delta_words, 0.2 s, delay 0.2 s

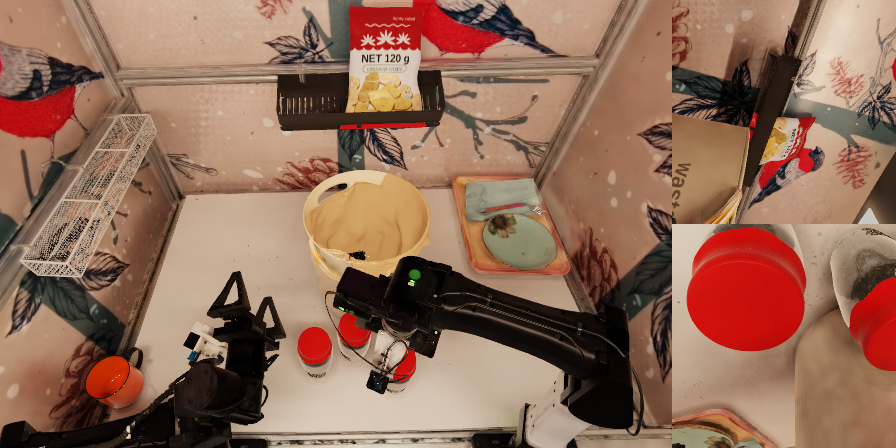R 101 666 306, 9 94 32, -91 -5 41, 93. L -156 570 327, -3 -9 100, -32 -94 -9, 94. Camera 876, -2 77 64, 100 2 0

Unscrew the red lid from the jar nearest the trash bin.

R left 47 down 1 away 19 tipaway 3 ccw 5 tipright 3 open 1 L right 0 tipaway 0
